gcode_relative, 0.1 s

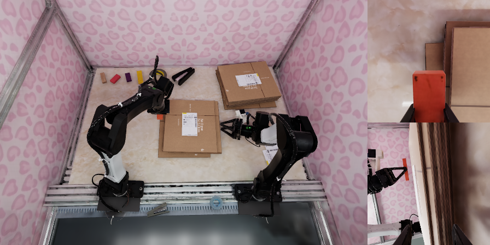R 304 -164 55, 29 92 -25, -10 -24 -97, 44. L 371 156 82, 31 3 -95, 3 -100 -2, 29. Camera -158 34 941, 48 0 -88, 3 -100 1

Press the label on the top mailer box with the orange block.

T1 G91 G1 X0.0 Y0.0 Z0.0 A0.0 B0.0 C0.0 S42.8
T2 G91 G1 X-1.5 Y-1.2 Z-4.1 A0.0 B0.1 C0.2 S12.4
